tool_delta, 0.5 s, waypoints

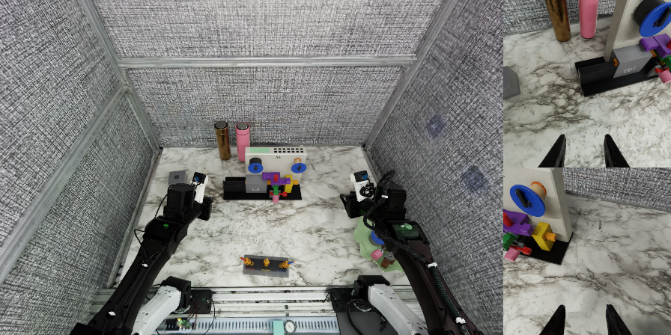R 336 671 412, -21 57 79, 97 0 25, 36. L -167 679 408, 23 61 76, 96 -1 -28, 35. Camera 887, 0 78 63, 100 1 0

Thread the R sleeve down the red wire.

R500500500500500500501 L510495497502505500501
